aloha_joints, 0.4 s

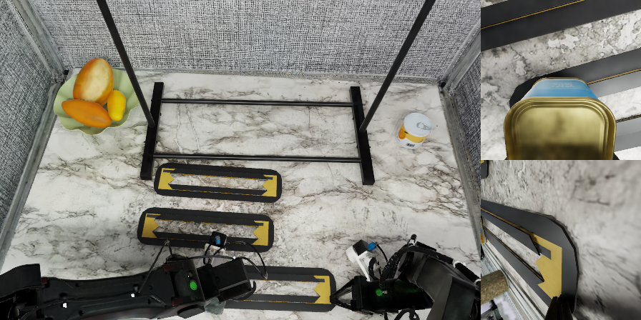R joints -26 80 20 -52 -43 -32, 118 -239 14, 6 72 -69, -2 -69 -72, 0. L joints -70 93 52 -41 -13 -52, 136 40 35, 27 -6 -96, -30 -95 -2, 54. Camera -42 -30 893, 50 0 -87, 1 -100 0
[-1.222, 1.617, 0.912, -0.711, -0.223, -0.907, 0.58, -0.460, 1.389, 0.352, -0.907, -0.748, -0.565, 0.00]

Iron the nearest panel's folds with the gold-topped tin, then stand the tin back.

[-1.239, 1.690, 0.915, -0.689, -0.198, -0.925, 0.46, -0.451, 1.391, 0.347, -0.850, -0.681, -0.568, 0.00]
